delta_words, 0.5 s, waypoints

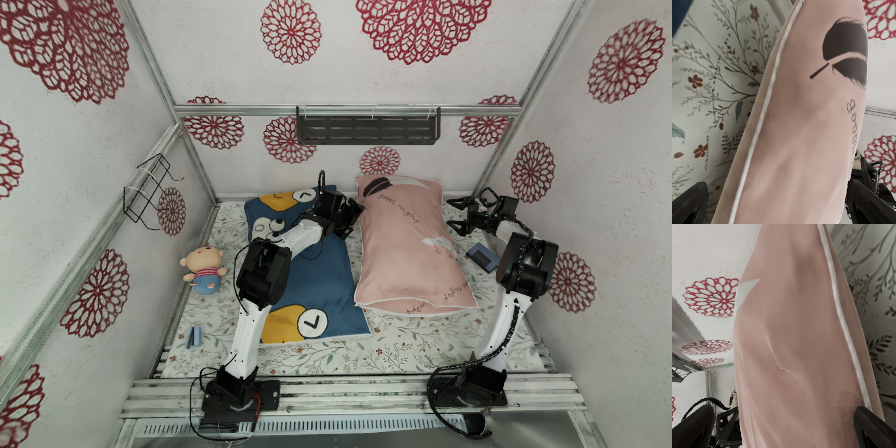R 434 761 705, -69 32 65, 23 95 -22, 92. L 79 755 666, 62 55 56, 46 -83 32, 92. Camera 882, 0 76 65, 100 -1 0

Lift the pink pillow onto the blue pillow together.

R right 19 down 28 away 6 tipnear 3 cw 4 open 1 L up 2 near 2 tipaway 0 open 1
